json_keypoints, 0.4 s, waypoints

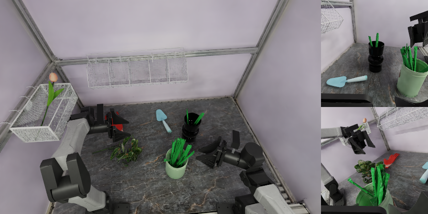R 190 -118 204, 41 91 -6, 82 -39 -41, 53. L 317 217 222, 26 -95 -18, -96 -27 2, 74. Camera -96 43 858, 66 1 -75, 0 -100 -2
{"right": {"points": [141.7, -227.8, 210.9, 160.5, -104.1, 219.2, 220.4, -132.7, 189.3]}, "left": {"points": [285.7, 330.7, 242.6, 271.7, 204.2, 222.3, 362.2, 229.3, 220.8]}}

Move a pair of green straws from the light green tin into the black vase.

{"right": {"points": [143.9, -222.5, 202.2, 164.8, -98.9, 210.4, 225.2, -129.3, 180.2]}, "left": {"points": [285.7, 330.7, 242.6, 271.8, 204.2, 222.3, 362.1, 229.2, 220.8]}}
